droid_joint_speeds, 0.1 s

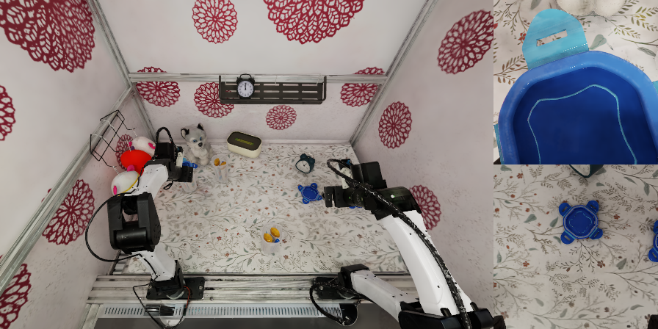R joints 8 60 69 -67 2 4, 248 -268 261, 57 5 -82, 9 -100 0, 92. L joints 6 99 72 -34 5 8, 424 341 133, 50 -2 -87, -4 -100 0, 78. Camera -130 53 879, 64 0 -77, 0 -100 0

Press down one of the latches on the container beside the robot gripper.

[0.00, 0.00, 0.00, 0.00, 0.00, 0.00, 0.00, 0.01, -0.03, -0.04, 0.02, 0.01, 0.01, 0.24]
